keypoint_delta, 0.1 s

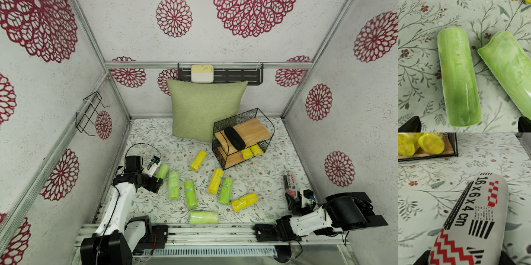R 489 873 288, -17 34 93, 98 1 18, 60. L -228 800 342, 24 88 41, 87 -1 -49, 92. Camera 898, 0 78 63, 100 0 0

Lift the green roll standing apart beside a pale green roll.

R495475503530495505448496493 L497510500502500505491498504
